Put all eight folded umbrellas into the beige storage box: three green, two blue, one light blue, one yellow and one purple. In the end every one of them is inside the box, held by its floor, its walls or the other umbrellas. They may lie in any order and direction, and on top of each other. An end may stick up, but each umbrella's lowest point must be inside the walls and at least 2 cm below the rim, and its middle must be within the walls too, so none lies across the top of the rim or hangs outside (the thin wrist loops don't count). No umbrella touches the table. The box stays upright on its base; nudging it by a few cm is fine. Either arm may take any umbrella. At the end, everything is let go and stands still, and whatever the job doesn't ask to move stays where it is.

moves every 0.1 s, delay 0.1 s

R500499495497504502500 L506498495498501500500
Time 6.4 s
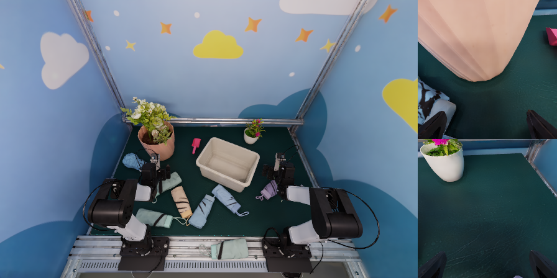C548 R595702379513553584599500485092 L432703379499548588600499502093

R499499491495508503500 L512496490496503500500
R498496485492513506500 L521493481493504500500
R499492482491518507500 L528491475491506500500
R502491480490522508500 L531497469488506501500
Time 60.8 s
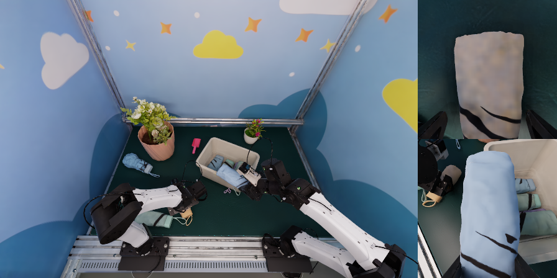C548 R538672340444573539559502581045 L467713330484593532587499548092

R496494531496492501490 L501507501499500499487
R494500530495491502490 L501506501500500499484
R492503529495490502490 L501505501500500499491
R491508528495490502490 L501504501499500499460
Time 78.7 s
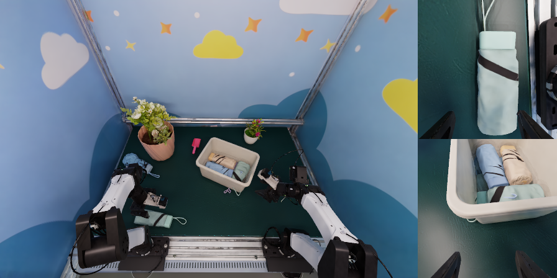C548 R562691346436565541556503583060 L432700320520597485488487402073

L507500497500499495500
L508499499500499495500
L508499499500499495500
L508499499500499495500
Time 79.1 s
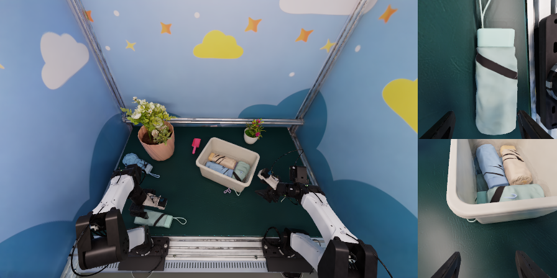C548 R562691346436565541556503583060 L431701319519597485488487402073

L508499499500499495500
L508499499500499495500
L507499499499499495500
L506499499499499496500
L504500499
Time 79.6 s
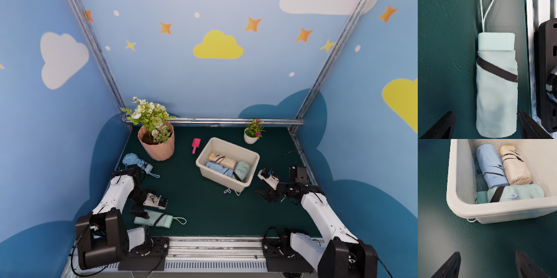C548 R562691346436565541556503583060 L433701319523596486488488401073

L502500498
hold
L500500498
hold
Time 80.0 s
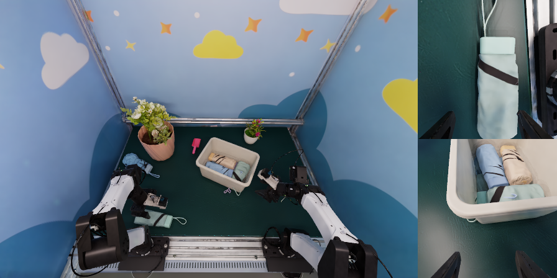C548 R562691346436565541556503583060 L433700319524596486489488401073

hold
hold
hold
hold
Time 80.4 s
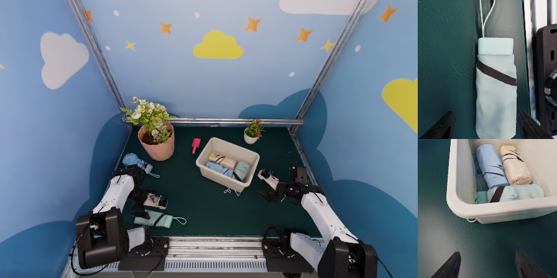C548 R562691346436565541556503583060 L433700319524596485489487402073

L506503501498502500500
L512505502496503500500
L522510499495504499500
L528513496495503499500
L523519490499499500500
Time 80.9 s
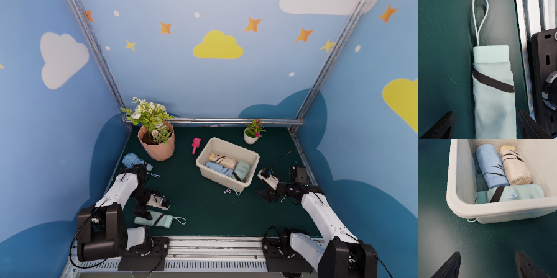C548 R562691346436565541556503583060 L439703317524594477482481404073

L515523486502496500500
L501525493506493501500
L492523505510494501500
L489518513511495501500
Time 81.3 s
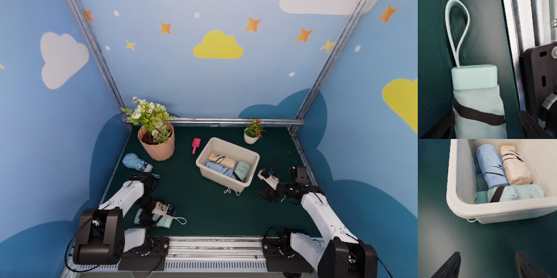C548 R562691346436565541556503583060 L441710311525594476485479403073

L486515513510497502500
L489510512508501502500
L492508511507502502500
L494506508505503502495
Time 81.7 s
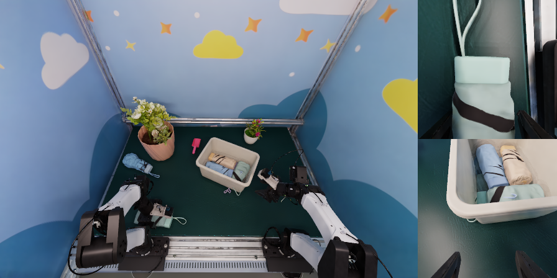C548 R562691346436565541556503583060 L439713313526595482489484402073

L494506505504502502495
L495505504503502502493
L495504503503502503495
L496503502502502503460
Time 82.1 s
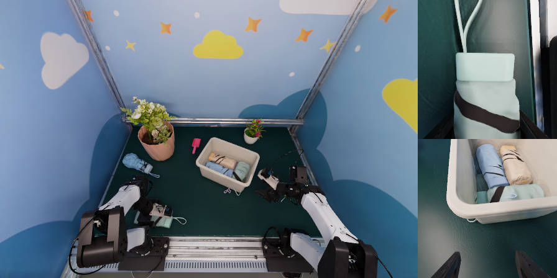C548 R562691346436565541556503583060 L438714313526595483489485402065

L496502502502502503460
L497501502502501502460
L497501502502501502460
L499495505502501502460
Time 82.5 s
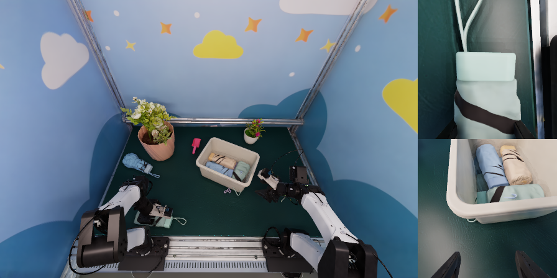C548 R562691346436565541556503583060 L438715313526595483489485402050

L501488508502501502460
L503476514502501502490
L504465520502500502490
L507455523502497502490
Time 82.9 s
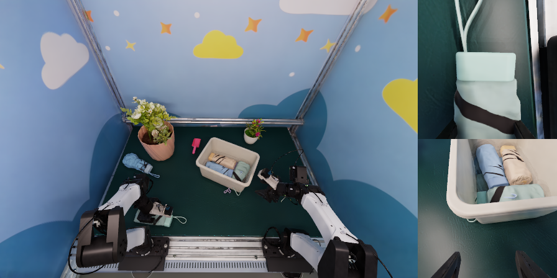C548 R562691346436565541556503583060 L438711315525595483487486402050

L510452520501495502490
L512459513499494501490
L511468508498493500490
L508481502497494500490
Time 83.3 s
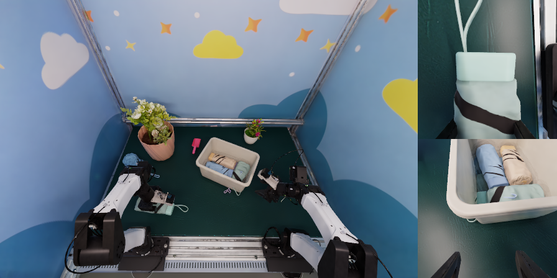C548 R562691346436565541556503583060 L441697323524596487490489401050

L506489500498496500490
L504494500
L503495502
L503495504
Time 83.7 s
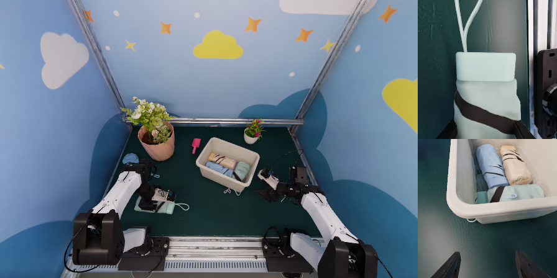C548 R562691346436565541556503583060 L442696322524596485493486401050

L503495504
L503495505
L502496504
L501498502
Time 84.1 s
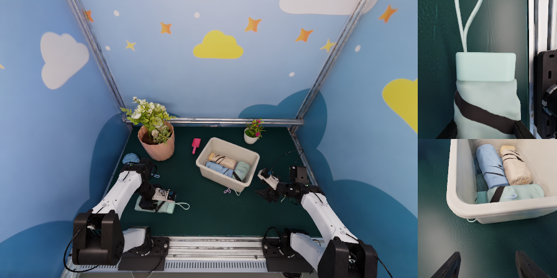C548 R562691346436565541556503583060 L442695323524596486493487401050

hold
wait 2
L507494506500497499490
L513489512500494499490
L521482520500490498490
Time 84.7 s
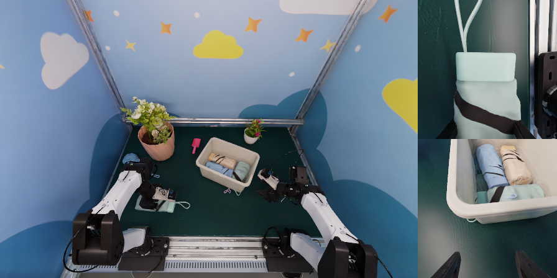C548 R562691346436565541556503583060 L444693324525596487495488401050

L526480524499486497490
L528480525498484497490
L529480526498483497490
L529480526498482498490
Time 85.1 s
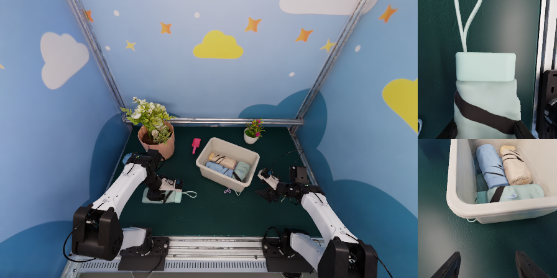C548 R562691346436565541556503583060 L453686332528596491505490401050

L529481526498481498490
L529481527498481498490
L528481528498481497490
L529481530498481497490
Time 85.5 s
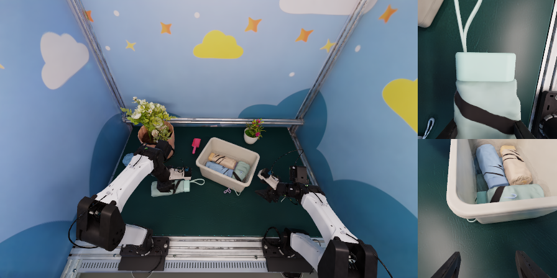C548 R562691346436565541556503583060 L462678339531595495519489403050

L530481531499481497490
L530482530499482498490
L531483531499481498490
L531485533499481498490
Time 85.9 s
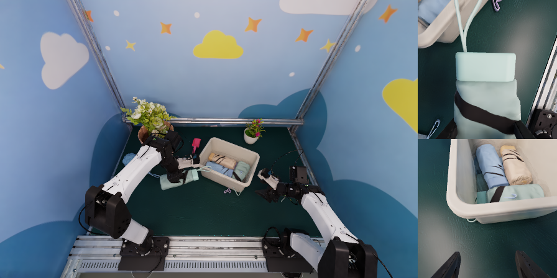C548 R562691346436565541556503583060 L471672346534594499532487406050

L530486534500481498490
L530489536501481499490
L530491537501480500490
L530493538501481500490
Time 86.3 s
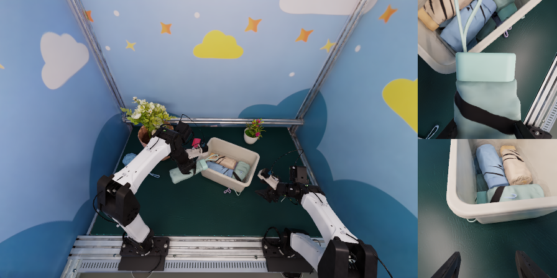C548 R562691346436565541556503583060 L482666355536593502548484414050

L530495541502480500490
L530497541502480501490
L530497541503480501490
L531499541503480501490
